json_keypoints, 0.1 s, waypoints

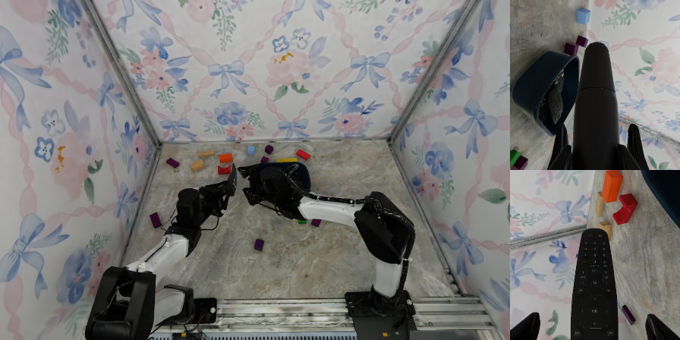R 383 108 169, 66 65 -38, -38 -14 -91, 80. L 350 171 172, 81 -52 -27, 38 12 92, 37. Camera -118 68 882, 61 0 -80, -3 -100 -2
{"right": {"points": [302.9, 30.7, 214.1, 401.6, 115.3, 214.4, 363.7, 100.9, 123.2]}, "left": {"points": [252.5, 233.5, 204.2, 360.7, 174.6, 198.0, 339.0, 167.9, 145.7]}}

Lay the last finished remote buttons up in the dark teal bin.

{"right": {"points": [318.4, 47.7, 202.3, 418.5, 130.9, 202.9, 380.1, 116.7, 110.8]}, "left": {"points": [251.9, 233.1, 205.4, 353.3, 172.8, 180.7, 345.5, 170.6, 162.4]}}
